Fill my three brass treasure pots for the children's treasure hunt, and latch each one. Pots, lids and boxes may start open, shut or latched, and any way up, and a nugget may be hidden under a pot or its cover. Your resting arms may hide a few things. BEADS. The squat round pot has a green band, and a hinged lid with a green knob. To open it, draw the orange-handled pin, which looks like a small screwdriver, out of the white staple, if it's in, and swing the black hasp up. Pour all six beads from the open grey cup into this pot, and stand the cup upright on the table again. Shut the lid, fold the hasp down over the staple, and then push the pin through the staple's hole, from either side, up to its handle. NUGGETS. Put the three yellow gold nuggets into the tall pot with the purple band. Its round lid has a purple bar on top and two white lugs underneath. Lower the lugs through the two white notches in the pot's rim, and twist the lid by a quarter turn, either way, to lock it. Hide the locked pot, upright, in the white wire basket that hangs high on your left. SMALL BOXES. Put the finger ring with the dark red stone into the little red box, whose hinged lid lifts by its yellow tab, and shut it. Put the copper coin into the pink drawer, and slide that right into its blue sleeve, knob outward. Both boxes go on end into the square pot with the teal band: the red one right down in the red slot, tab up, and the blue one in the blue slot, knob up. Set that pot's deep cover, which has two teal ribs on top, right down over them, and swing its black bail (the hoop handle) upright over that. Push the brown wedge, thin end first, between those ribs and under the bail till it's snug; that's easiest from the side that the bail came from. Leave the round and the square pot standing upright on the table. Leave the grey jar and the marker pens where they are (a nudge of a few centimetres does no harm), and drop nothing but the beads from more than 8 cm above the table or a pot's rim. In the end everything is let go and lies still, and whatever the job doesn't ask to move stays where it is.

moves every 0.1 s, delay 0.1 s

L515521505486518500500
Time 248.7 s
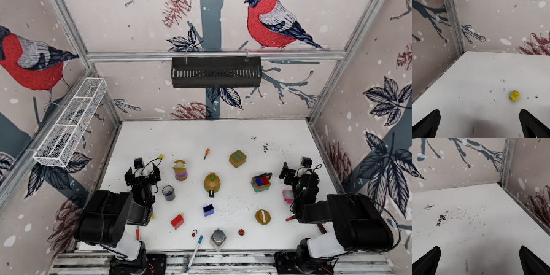C549 R603693376523524594597501476091 L429691373468519593595508531091

L530541510473535500500
L529540518469541500500
L527529525472542499500
L524522522475539498476
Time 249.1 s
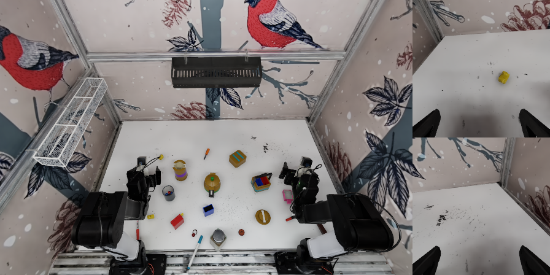C549 R603693376523524594597501476091 L432699377490539592599511506091

L523525515475537498476
L524531508474536498467
L522531505474535497479
L515519518480530498487
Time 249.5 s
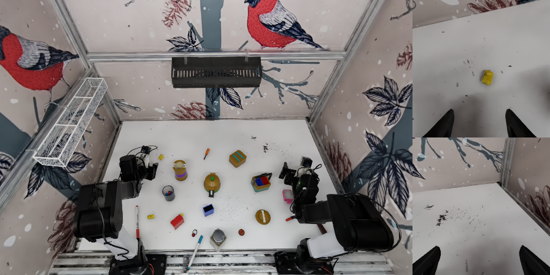C549 R603693376523524594597501476091 L435704386519558580596507472054

L508508530487526498500
L506503520492518498500
L505503505495511498500
L506505492495507498500
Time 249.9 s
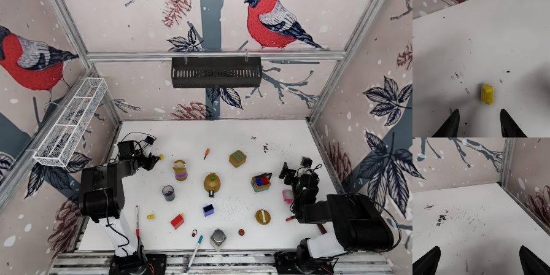C549 R603693376523524594597501476091 L436706396535566567588503452047

L504503494497505498500
L503500497498503498500
L502499499
L500498501
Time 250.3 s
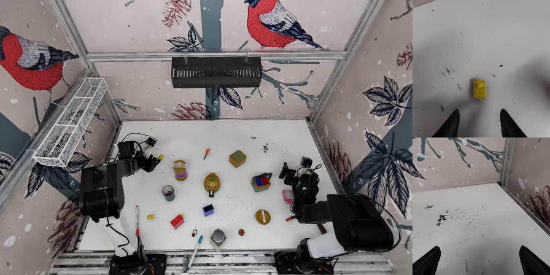C549 R603693376523524594597501476091 L437708394538568563586500448047

L500497502
L499498502
hold
hold
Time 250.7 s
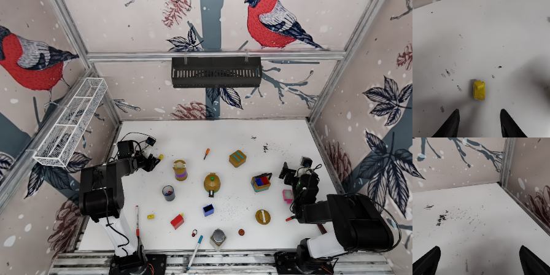C549 R603693376523524594597501476091 L438707394539568562585499448047

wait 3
L505507512501499501500
L509515522502499501500
L513521525
L516521523501500501500
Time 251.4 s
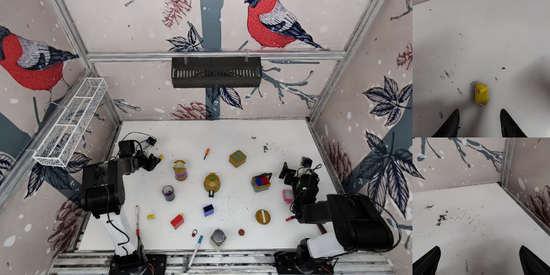C549 R603693376523524594597501476091 L438711397540568562585498447047

L511510516
L504500513503498502500
L501498507503497502500
L501498505502498501500
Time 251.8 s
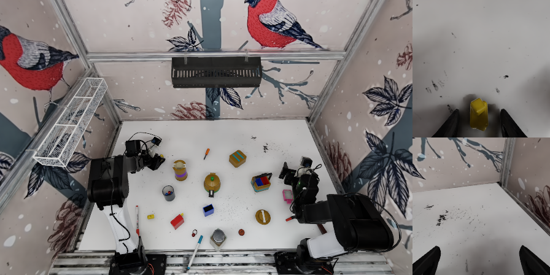C549 R603693376523524594597501476091 L441715400541568561584498446047

L501498504
L502499503
L502500503501499501495
L501500502501499501495
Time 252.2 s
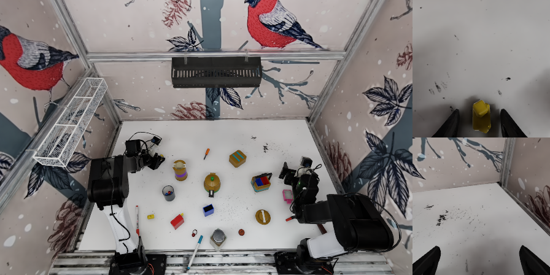C549 R603693376523524594597501476091 L441714401540568562585499447046

L500500500500499501490
L499501499500499501490
L500501498499500500490
L500501498500500500490
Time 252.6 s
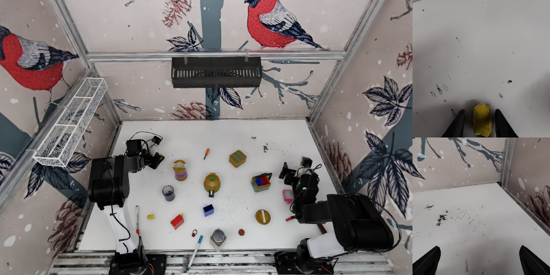C549 R603693376523524594597501476091 L441714402538567563585500448033

L501501498499500500490
L501501498499500500490
L501501498499500500490
L500501498499500500490
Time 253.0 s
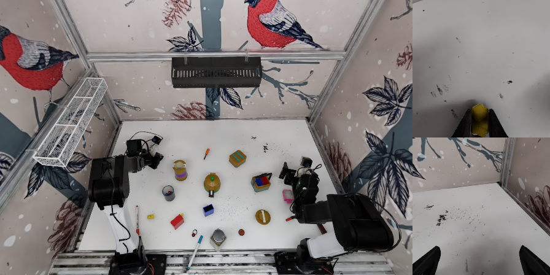C549 R603693376523524594597501476091 L441714402538567563585500448019

L500501498499500500491
L500501498499500500495
L500501498499500500495
L500501498499500500495
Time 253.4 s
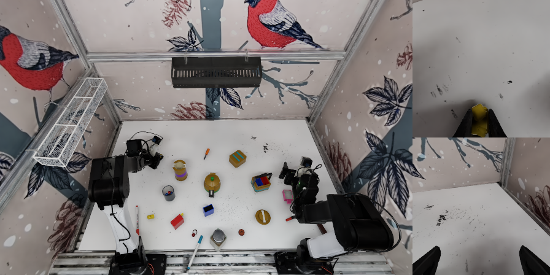C549 R603693376523524594597501476091 L441714402538567563585500448018

L500501498499500500505
L500501498
L500501498
L500501498
L500501498
L500501498
L500501498
L500501498
L500501498
L500501498
L500501498
L500501498
L501489493496500499500
L502476488493500499500
L501460491495500499500
L500444501
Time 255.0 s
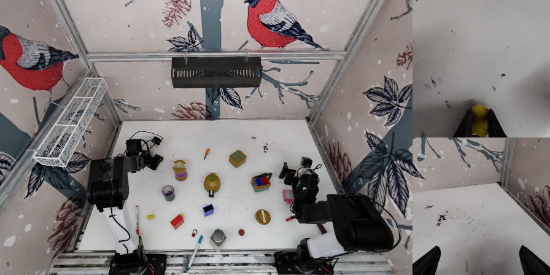C549 R603693376523524594597501476091 L442713398539572558586495448018

L508429506507502500500
L516422504511504501500
L533436487510507501500
L545450475508509500500
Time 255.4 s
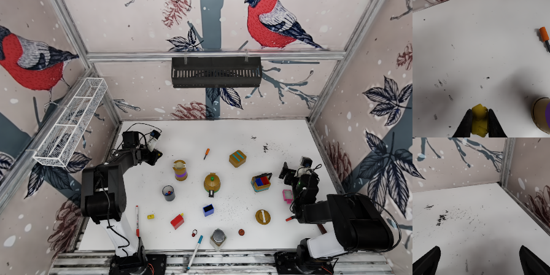C549 R603693376523524594597501476091 L445697395540572557584495447018

L552465466507511500500
L554477460505511499500
L547486466505510499500
L541490472505508499500
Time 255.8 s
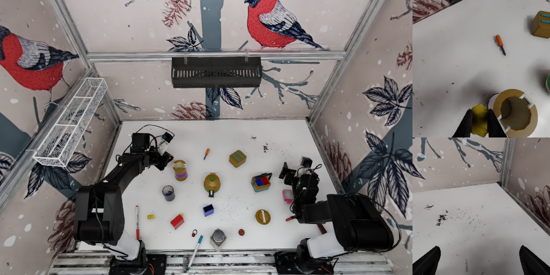C549 R603693376523524594597501476091 L462688381547570553576497435018

L523491488505504499500
L511489502506501499500
L502487511507499499500
L500486512507499499500
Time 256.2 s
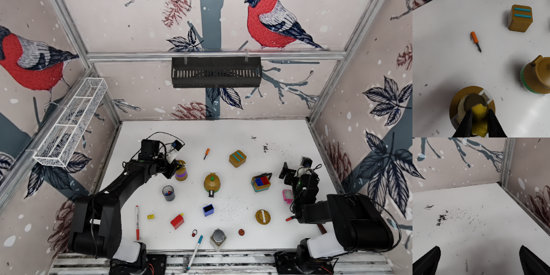C549 R603693376523524594597501476091 L471689373551571549572497430018

L500486512507499498500
L500486512507499498500
L501486512507499498500
L501488510506500498500
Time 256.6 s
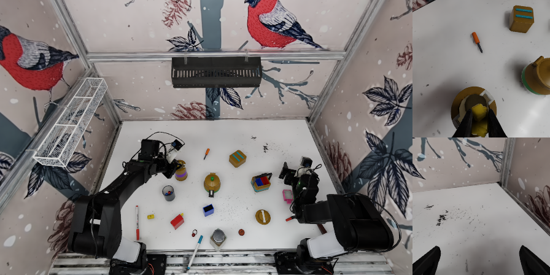C549 R603693376523524594597501476091 L471688374550571550572497431018

L501490508505500499500
L501492506504500499500
L500494504
L500496502
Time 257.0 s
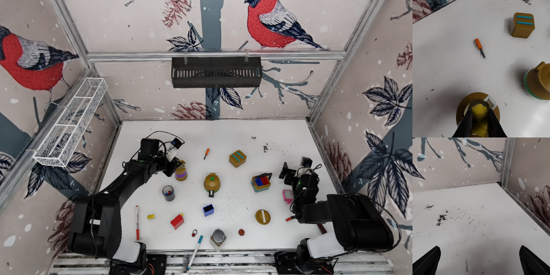C549 R603693376523524594597501476091 L471686376551568553572500431018

L500497501
hold
hold
hold
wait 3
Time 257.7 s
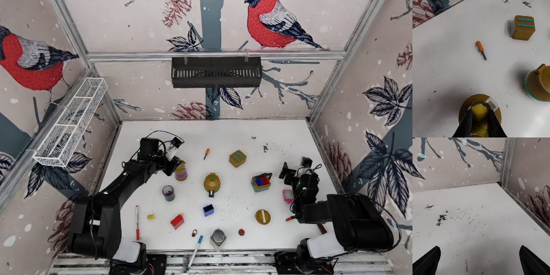C549 R603693376523524594597501476091 L471686377551567554573500431019

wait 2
L500514500
L500526501
L500526500
L500527498
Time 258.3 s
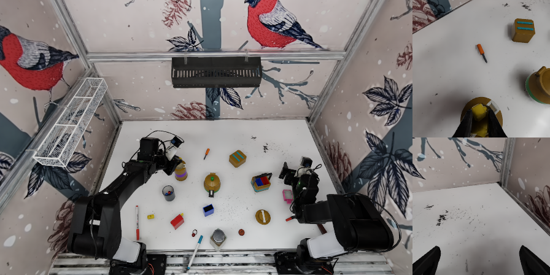C549 R603693376523524594597501476091 L471686377551566555572502431019

L500521497497500500500
L500517498
L499518496496500500500
L499519495496500501500
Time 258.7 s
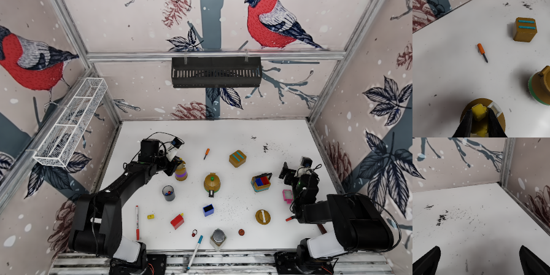C549 R603693376523524594597501476091 L471687378552565556572502431019

L499517495496500501500
L500510497
L500503499499500500514
L500500500500500500509
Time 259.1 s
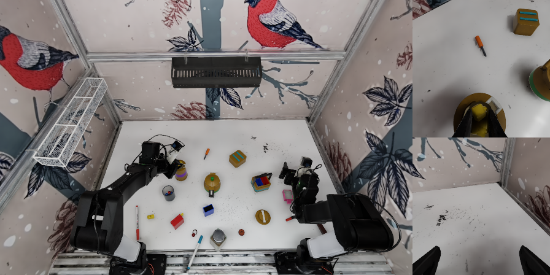C549 R603693376523524594597501476091 L471692377551567553572500431020

L500500500500500500505
hold
hold
hold
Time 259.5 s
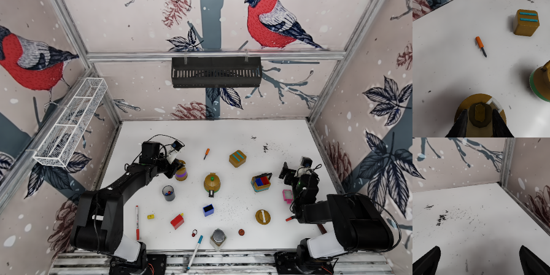C549 R603693376523524594597501476091 L471691377551567554572500431028

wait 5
L495497483496507506500
L490494467492513512500
L479497450490519518500
L470498440490522521500
L464506432489525523500
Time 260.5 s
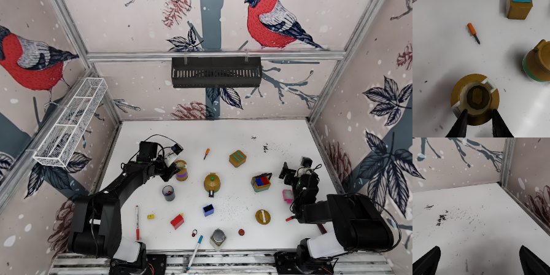C549 R603693376523524594597501476091 L467692369549575544565502424028

L461511430488526525500
L460514429488527526509
L459515427488527526509
L458517425487527527514
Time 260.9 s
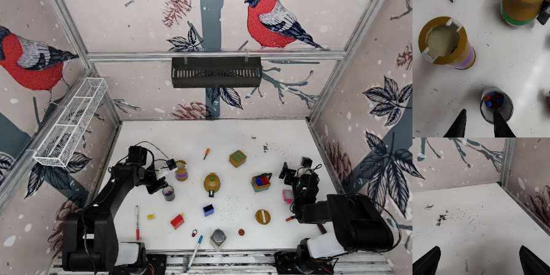C549 R603693376523524594597501476091 L456694352539588528547507412033

L458519422485527527510
L463519426485524524506
L466517430486520520500
L477511449488514514500
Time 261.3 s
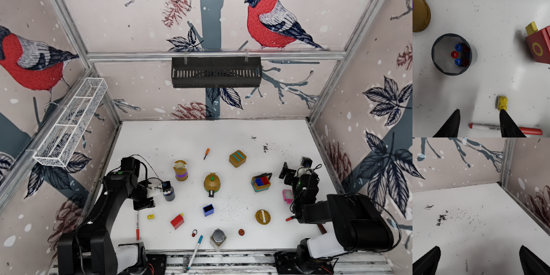C549 R603693376523524594597501476091 L445699334522597513525507404045

L486505466491510509500
L493502480493506505500
L496501484494504503500
L497501485494502502500
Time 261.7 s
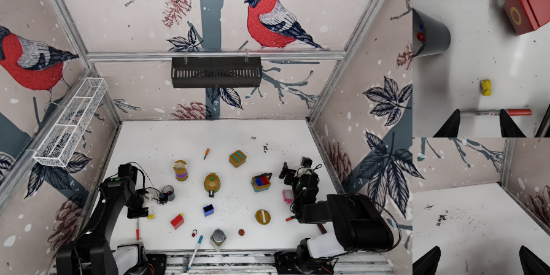C549 R603693376523524594597501476091 L441701327515599507517505402045

L498501485494502502500
L498501487495501502500
L499500491496501501500
L500500495
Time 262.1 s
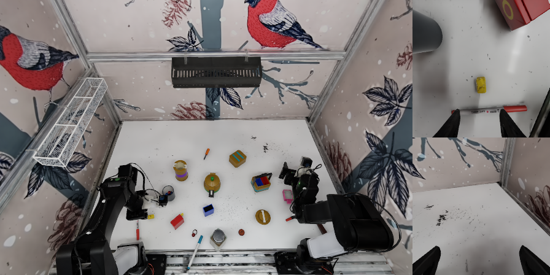C549 R603693376523524594597501476091 L440701324513599504515502401045

L500500498
hold
hold
hold
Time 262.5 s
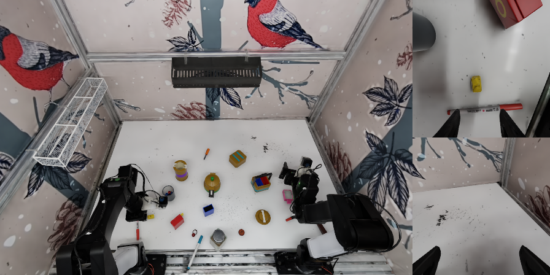C549 R603693376523524594597501476091 L440701323513599502514500401045

hold
L502512508503499500500
L504524515505499500500
L505531514504499500500
L505530514504499500500
L505525510503499500500
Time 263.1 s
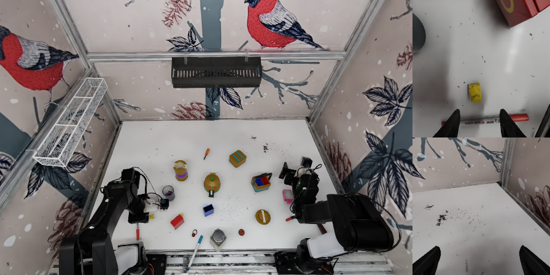C549 R603693376523524594597501476091 L441708323513599501515499401045

L505523504501499500500
L504515503
L503508504
L502503506
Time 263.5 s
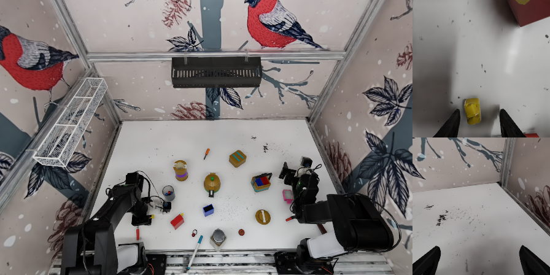C549 R603693376523524594597501476091 L442714323513599500515498401045

L502502505
L502502503
L502502501
L501501500500500500495
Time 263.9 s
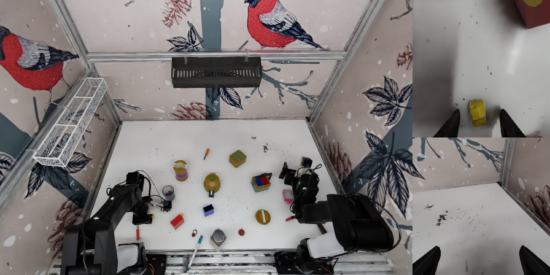C549 R603693376523524594597501476091 L442715324513599502515500401045

L501501500500500500495
L500500500500500500490
L500500500500500500490
L500500499499500500490
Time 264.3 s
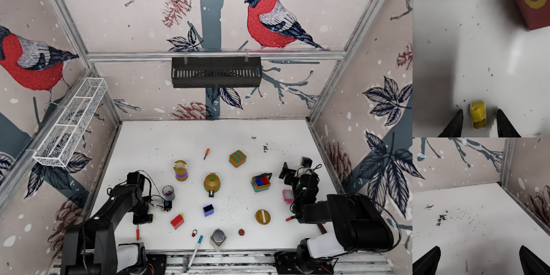C549 R603693376523524594597501476091 L442715325513599502515500401036

L500500499500500500490
L500500499500500500490
L500500500500500500490
L500499500500500500490
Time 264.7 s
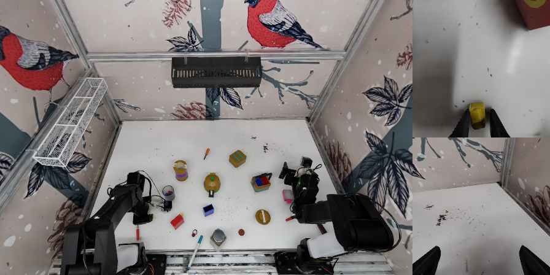C549 R603693376523524594597501476091 L442715324513599502515500401021

L500499500500500500491
L500499501500500500492
L500499501500500500495
L500499501500500500495
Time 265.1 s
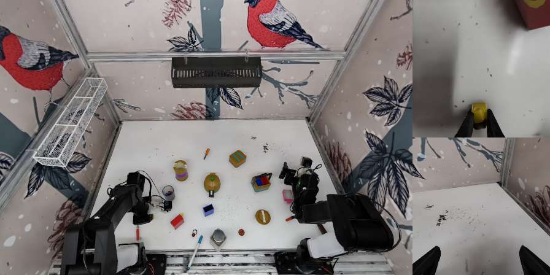C549 R603693376523524594597501476091 L442715324513599502515500401016

L500499501500500500505
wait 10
L500483495498497500500
L500467489495495500500
L505454504497489500500
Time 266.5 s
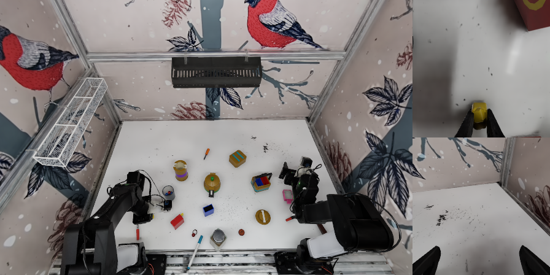C549 R603693376523524594597501476091 L442713325513599501516499401016

L509451517500484500500
L519462530498479500500
L525473539496476500500
L529480545494473500500
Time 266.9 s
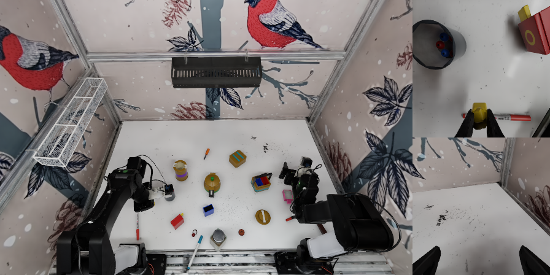C549 R603693376523524594597501476091 L446698334513599506528502404015

L529480550495471500500
L529478552497470501500
L528478552497470501500
L529479555499472501500
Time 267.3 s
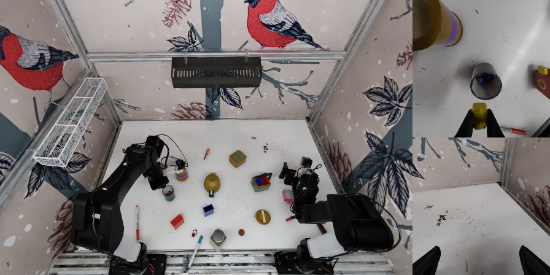C549 R603693376523524594597501476091 L457691352512599505549499413016

L530479559500473500500
L525488551501479500500
L521497540500484500500
L509503518499489501500
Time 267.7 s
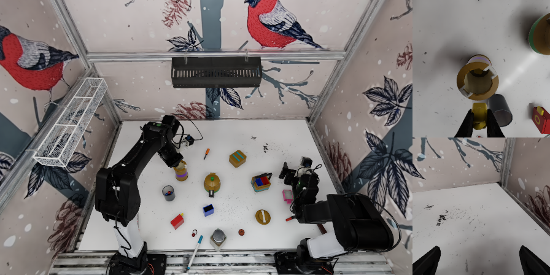C549 R603693376523524594597501476091 L468685372511599510567500426016

L502503507498493501500
L498500500499496501500
L497498501
L498499502
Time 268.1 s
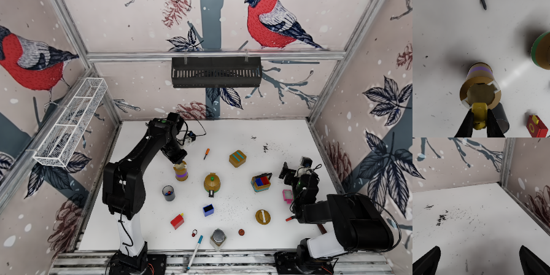C549 R603693376523524594597501476091 L470685375511599509572498430016

L498500502
L498500502
L498500502
hold
